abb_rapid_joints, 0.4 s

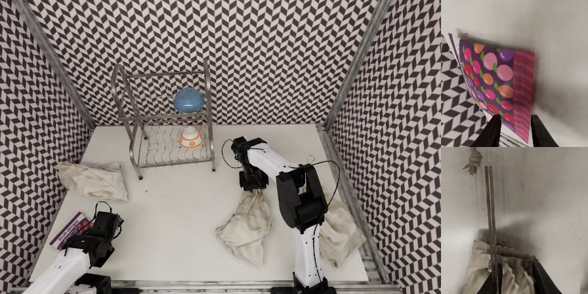R joints 23 119 92 -67 11 23, 359 -187 52, -1 -21 -98, 0 -98 21, 34. L joints -8 49 17 -44 -37 25, 149 384 38, 26 56 -78, -39 -68 -62, 30. Camera -112 -52 889, 63 0 -78, -1 -100 -1
T_ROB_R: MoveAbsJ [22.9,119.0,92.1,-67.1,10.6,23.1], vmax, fine, tool0;
T_ROB_R: g_MoveTo 34.1;
T_ROB_L: MoveAbsJ [-8.4,49.3,17.5,-44.0,-37.0,25.4], vmax, fine, tool0;
T_ROB_L: g_MoveTo 30.3;

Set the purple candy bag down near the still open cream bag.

T_ROB_R: MoveAbsJ [20.2,115.4,87.2,-63.8,11.5,11.0], vmax, fine, tool0;
T_ROB_R: g_MoveTo 0.0;
T_ROB_L: MoveAbsJ [-9.1,50.3,15.5,-36.5,-42.3,26.5], vmax, fine, tool0;
T_ROB_L: g_MoveTo 32.5;
